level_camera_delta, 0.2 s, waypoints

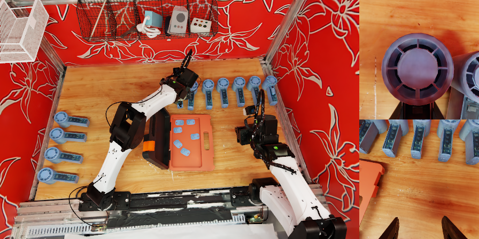R 266 782 372, -15 71 69, 98 0 20, 54. L -7 837 588, -5 82 56, 99 -2 12, 30. Camera 888, 0 88 47, 100 0 0

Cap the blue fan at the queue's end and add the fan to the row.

R500500500500500500501 L499517500499500501470
